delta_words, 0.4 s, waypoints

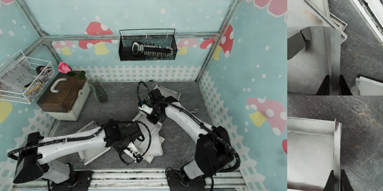R 43 668 350, -27 94 18, 55 0 83, 9. L -88 684 194, 10 99 13, -69 16 -71, 14. Camera 796, 0 78 62, 100 0 0

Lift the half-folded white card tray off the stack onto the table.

R left 100 down 9 away 132 tipnear 2 cw 1 tipright 1 close 4 L left 95 down 9 away 134 tipnear 1 cw 1 tipright 1 close 4
